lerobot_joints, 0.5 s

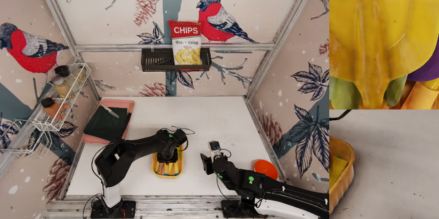R joints 64 42 25 -20 40 25, 203 -138 160, 84 27 -47, 31 -95 1, 47. L joints -50 104 71 -54 -3 -51, 221 51 48, 7 1 -100, 1 -100 -1, 34. Camera -130 61 874, 65 0 -76, 0 -100 -1
{"right_j1.pos": 64.5, "right_j2.pos": 41.7, "right_j3.pos": 25.0, "right_j4.pos": -20.5, "right_j5.pos": 39.6, "right_j6.pos": 24.6, "right_grip.pos": 53, "left_j1.pos": -50.3, "left_j2.pos": 104.3, "left_j3.pos": 71.3, "left_j4.pos": -54.1, "left_j5.pos": -3.0, "left_j6.pos": -50.7, "left_grip.pos": 38}

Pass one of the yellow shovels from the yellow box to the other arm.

{"right_j1.pos": 64.5, "right_j2.pos": 41.7, "right_j3.pos": 25.0, "right_j4.pos": -20.5, "right_j5.pos": 39.5, "right_j6.pos": 24.6, "right_grip.pos": 52, "left_j1.pos": -49.7, "left_j2.pos": 104.5, "left_j3.pos": 70.0, "left_j4.pos": -52.8, "left_j5.pos": -2.3, "left_j6.pos": -49.8, "left_grip.pos": 38}
